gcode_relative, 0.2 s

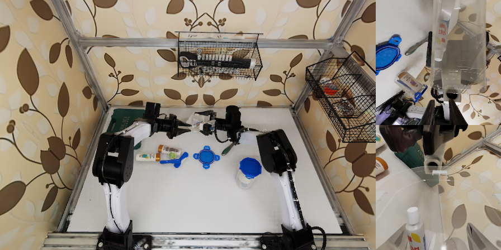R 524 28 129, 28 95 -12, 59 -8 80, 71. L 445 70 169, 16 -93 -33, 61 -17 77, 20. Camera -134 67 885, 64 1 -77, 1 -100 0

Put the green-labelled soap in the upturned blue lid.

T1 G91 G1 X0.0 Y0.0 Z0.0 A0.0 B0.0 C0.0 S61.0
T2 G91 G1 X-6.4 Y13.5 Z-8.3 A7.7 B-2.8 C-4.4 S19.5
